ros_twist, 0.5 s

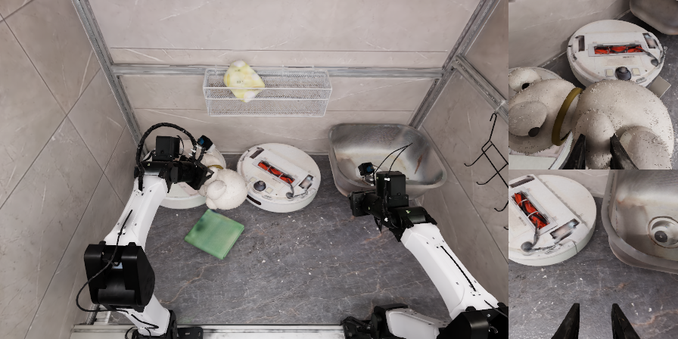R 345 -272 219, 73 10 -68, 14 -99 0, 30. L 430 193 256, 54 -52 -66, -68 -73 2, 22. Camera -131 74 926, 65 -3 -76, -4 -100 1

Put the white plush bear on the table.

right_twist: {linear: {x: 0.000, y: 0.000, z: 0.000}, angular: {x: 0.00, y: 0.00, z: 0.00}}
right_gripper: {position: 0.030}
left_twist: {linear: {x: -0.116, y: -0.085, z: 0.008}, angular: {x: 0.01, y: 0.01, z: -0.11}}
left_gripper: {position: 0.000}
